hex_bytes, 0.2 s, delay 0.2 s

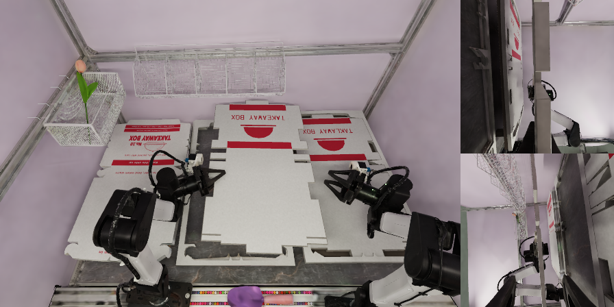R 309 698 422, -85 3 53, -1 100 -8, 49. L -53 700 448, 94 -2 35, -2 -100 -1, 7. Camera 876, -3 79 61, 100 3 0

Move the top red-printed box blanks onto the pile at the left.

7B98058028137C97DF7937FF805803800800800FFF
